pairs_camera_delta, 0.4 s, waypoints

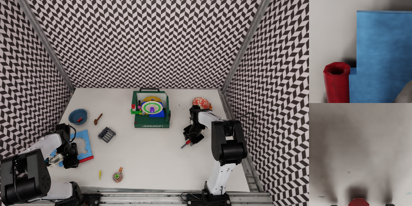R 203 224 918, -14 69 70, 59 63 -50, 40. L -429 307 844, -6 66 75, -43 -70 58, 67. Camera 870, 0 -64 -77

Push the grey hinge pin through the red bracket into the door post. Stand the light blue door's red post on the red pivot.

R: grip=+1 | L: position x=+2 y=+6 z=+2 rotation rx=-0.9 ry=+0.6 rz=-0.3 grip=+1
